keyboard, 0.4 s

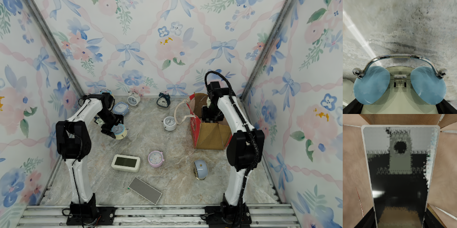R 213 716 540, 0 98 20, 100 0 -1, 58. L -300 804 524, 23 97 -6, 32 -1 95, 83. Camera 877, 1 78 63, 100 -1 0

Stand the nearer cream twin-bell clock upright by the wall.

R> d1 f63 s5 k4 x12 L> d43 r20 w66 i18 e19 j10 x16
